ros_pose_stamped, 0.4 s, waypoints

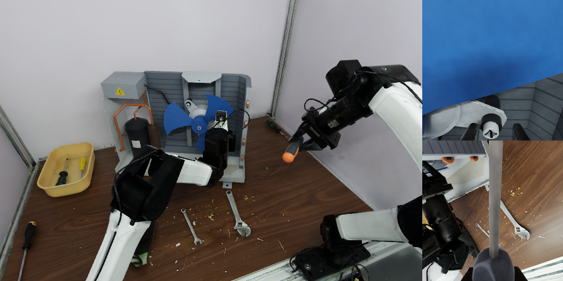R 202 -273 277, 44 35 -83, -67 -49 -56, 25. L 464 -161 183, 90 -43 0, -43 -90 0, 30. Camera -191 114 657, 76 -27 -59, -34 -94 0
right_pose: {position: {x: 0.2019, y: -0.2729, z: 0.2769}, orientation: {x: -0.854, y: 0.430, z: -0.123, w: 0.265}}
right_gripper: {position: 0.0246}
left_pose: {position: {x: 0.4640, y: -0.1609, z: 0.1834}, orientation: {x: 0.690, y: -0.158, z: 0.689, w: 0.154}}
left_gripper: {position: 0.0299}

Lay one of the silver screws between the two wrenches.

right_pose: {position: {x: 0.2020, y: -0.2729, z: 0.2770}, orientation: {x: -0.854, y: 0.429, z: -0.124, w: 0.266}}
right_gripper: {position: 0.0000}
left_pose: {position: {x: 0.4673, y: -0.1591, z: 0.1808}, orientation: {x: 0.693, y: -0.158, z: 0.687, w: 0.151}}
left_gripper: {position: 0.0304}
